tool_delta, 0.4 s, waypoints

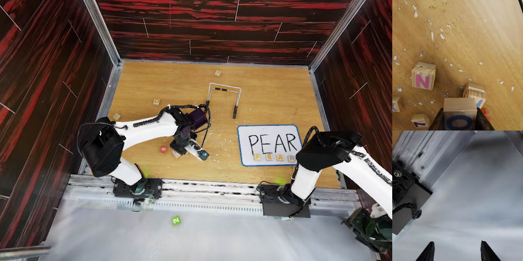R 490 714 17, 0 100 0, 62 0 -78, 50. L -50 805 337, 3 100 3, -60 4 -80, 28. Camera 889, 0 89 46, 100 0 0

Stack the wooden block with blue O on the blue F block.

R500500500500500500501 L464523520495499534472
